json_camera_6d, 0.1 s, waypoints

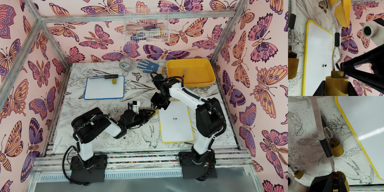R 71 70 964, -28 52 81, 82 56 -7, 7. L 52 103 963, 85 -30 43, 22 -54 -81, 30. Camera 974, -1 -51 -86
{"right": {"position": [0.071, 0.070, 0.964], "rotation": [0.490, -0.644, 0.587, 0.825, 0.560, -0.073], "gripper": 0.007}, "left": {"position": [0.052, 0.103, 0.963], "rotation": [-0.478, -0.786, 0.392, 0.221, -0.539, -0.813], "gripper": 0.030}}

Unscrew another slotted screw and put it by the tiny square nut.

{"right": {"position": [0.068, 0.070, 0.963], "rotation": [0.199, -0.794, 0.574, 0.939, 0.323, 0.121], "gripper": 0.000}, "left": {"position": [0.051, 0.104, 0.964], "rotation": [-0.483, -0.783, 0.392, 0.224, -0.543, -0.809], "gripper": 0.000}}
